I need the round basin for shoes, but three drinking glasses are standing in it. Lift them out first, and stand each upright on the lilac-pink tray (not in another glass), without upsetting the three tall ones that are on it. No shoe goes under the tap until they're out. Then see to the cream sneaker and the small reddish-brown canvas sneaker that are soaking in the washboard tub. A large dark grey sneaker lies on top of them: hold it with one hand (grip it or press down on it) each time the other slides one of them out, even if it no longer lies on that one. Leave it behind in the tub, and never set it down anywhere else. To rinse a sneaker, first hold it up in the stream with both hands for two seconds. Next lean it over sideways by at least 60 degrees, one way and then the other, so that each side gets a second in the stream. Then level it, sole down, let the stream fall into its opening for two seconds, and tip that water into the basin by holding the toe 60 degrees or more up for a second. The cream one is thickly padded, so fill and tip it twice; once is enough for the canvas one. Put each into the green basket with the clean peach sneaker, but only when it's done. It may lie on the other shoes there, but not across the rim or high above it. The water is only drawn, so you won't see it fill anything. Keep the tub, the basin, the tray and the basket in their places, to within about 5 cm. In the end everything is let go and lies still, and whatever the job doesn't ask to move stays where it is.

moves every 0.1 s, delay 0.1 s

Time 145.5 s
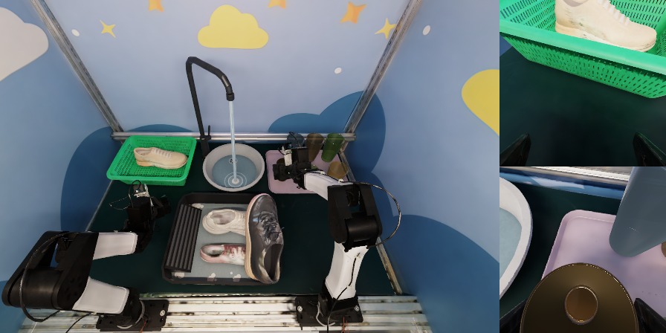C550 R542680400484568572598501521095 L402683358472546584595498533096

hold
hold
hold
R500498500
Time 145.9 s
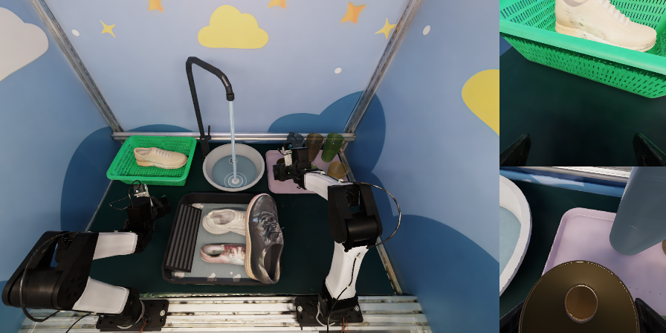C550 R542680399484569571598501521095 L402683358472546584595498533096

R500498500
R500498501
R500491498 L502497497500503500500
R501485495 L504494493500506500500
R502471489 L507488486499513501500
R502456485502501501500 L509485479498519502500
R502457486 L510489481497518502500
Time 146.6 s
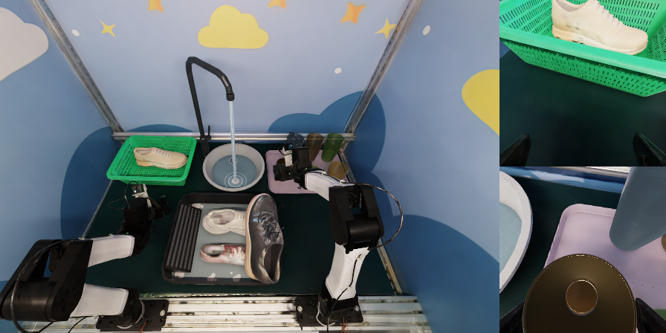C550 R542676397484570570598501521095 L403679355478544587597497526096

R501457484501501502500 L515493479496521503500
R500462480498501503500 L518497477494523503500
R500469482497501503500 L516500477493521502500
R498461481498501504500 L517497477494522502500
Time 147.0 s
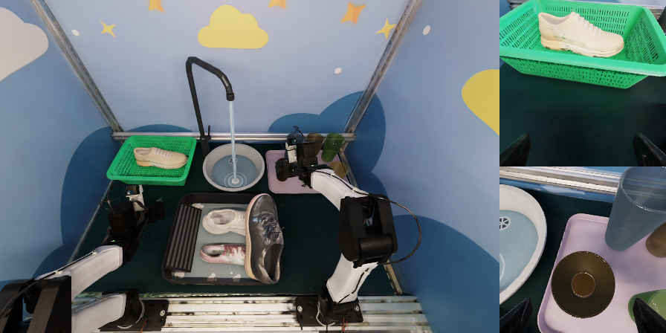C550 R543666391484570569598502521095 L404672350492542590599499510096

R497455480499502505500 L519497475493525502500
R497459482499502505500 L518498477494522502500
R495457479499502506500 L520494477495524502500
R493458476497502507500 L522490478496526502500
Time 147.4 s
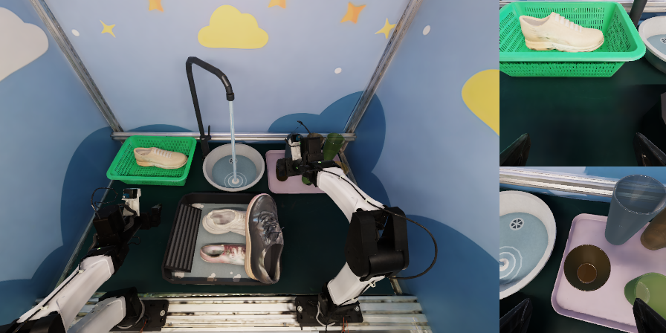C550 R543656385482571568598506520095 L407671344507546589600500492096

R493465478497501506500 L519488481497523501500
R493463474497502507500 L521485480498524501500
R491463470496502507500 L525486477498526501500
R491469473496501506500 L522489479498523501500
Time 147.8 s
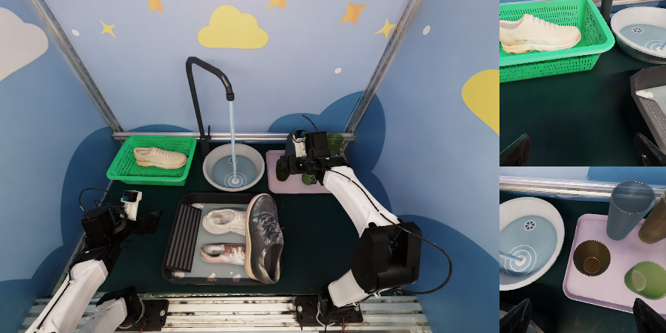C550 R543647378480573566598511517095 L410667338523548584596501474096

R489468469497501507500 L526489477498524501500
R488471465496501508500 L529490475498526500500
R489477469496501507500 L525491478499522500500
R489477466496501507500 L525490476499523500500
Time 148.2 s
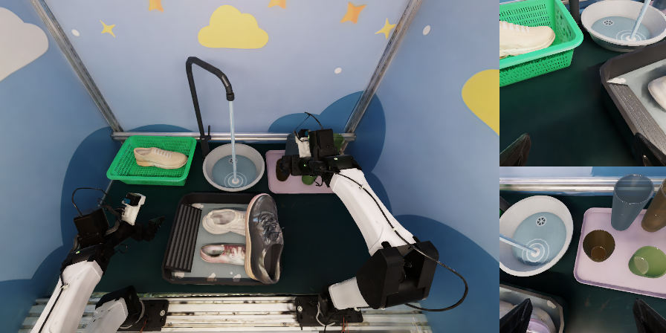C550 R541641370477574563597516516095 L415665333536550578590501457096

R488479462496501507500 L528490474500525500500
R489482466497501507500 L524490478500522499500
R489484462497501507500 L526489476500523499500
R489490459495502507500 L527490474499523499500
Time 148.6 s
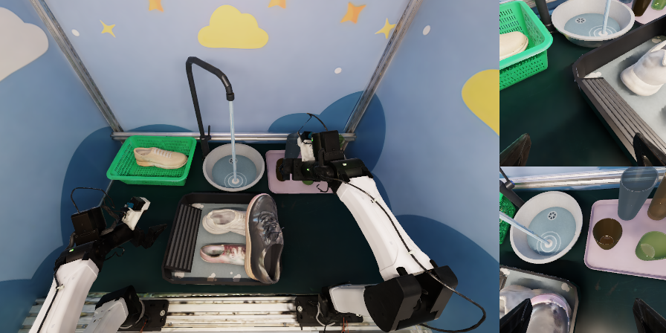C550 R539634359473574562596523515095 L421663327551552568579502439096

R489497463494502506500 L524490476500521499500
R489497460493502506500 L526490475499522498500
R490497458493502507500 L528491472499524498500
R491498462494502506500 L526490475499522497500
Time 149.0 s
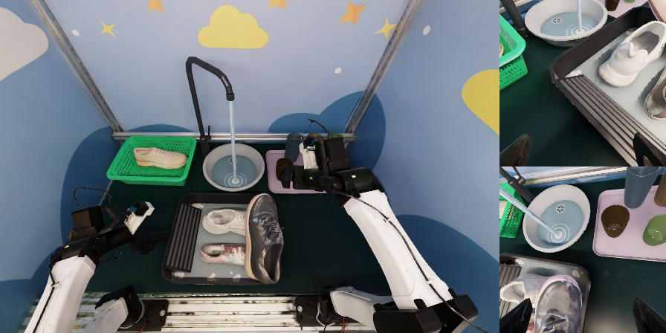C550 R536632348470575559595528513095 L426662322561554558567503426096

R491501460494502507500 L528490474499523497500
R490504458493502507500 L530492473499525497500
R492506466493502506500 L526492477499521497500
R492509465494502506500 L526495478499522497494
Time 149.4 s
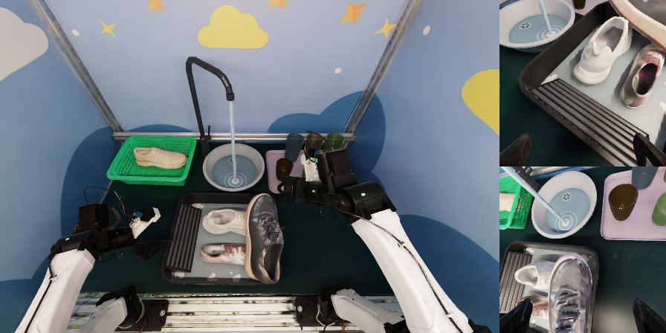C550 R534633336466576555593534511095 L432661316571556543550502414096

R492513464494503507500 L527498479499523497494
R493513469494502506500 L524496482499520496500
R494514470495503506500 L524500485499520496492
R494517473495503506500 L525502488500520496492
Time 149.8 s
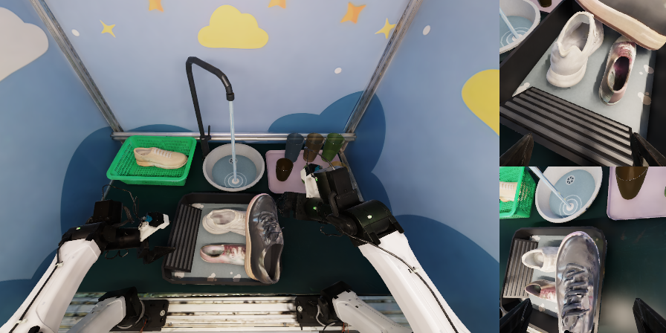C550 R532636326462576552591540508095 L438664312577558527533500406088

R493520475495502505500 L524503489500519496495
R494516479497503505500 L521502492500517496491
R495513484498503505500 L518500495501514496492
R495513486498503505500 L517500495501513496495
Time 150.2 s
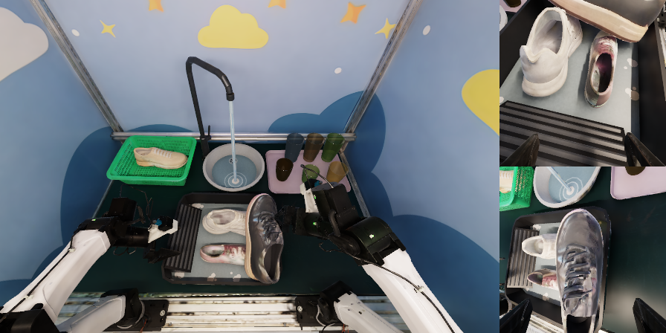C550 R530644316459578547590544505095 L444668310580559512516498401076

R496509490499503504500 L515498496501511496500
R495506493500503504500 L513497496501510496500
R496503497501502503500 L511495497500508496500
R497503498501503502500 L510494497500507496500
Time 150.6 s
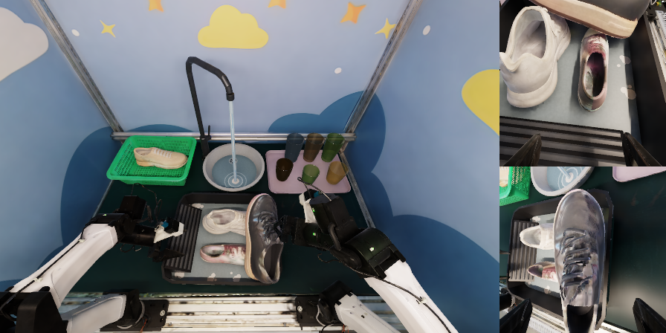C550 R529648312456578545588547503095 L446670310581559505507499400075

R498502499502503502500 L510494496499506496500
R497502498502502502500 L510495496499506496500
R498503498501502502500 L510496495499506496500
R498502499501502502500 L509496496499506496500
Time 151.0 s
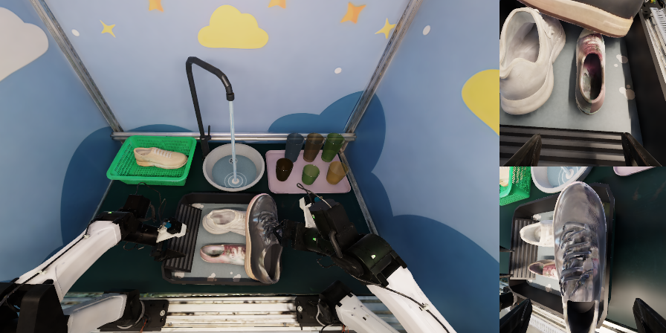C550 R529649310455577545587549502095 L448671309581559502503499400075

R498500501502502502500 L507494496499505496500
R498498502502502501500 L506493497498503496500
R498497504503501501500 L505492497499502496500
R499497504503501501500 L505492496498502496500
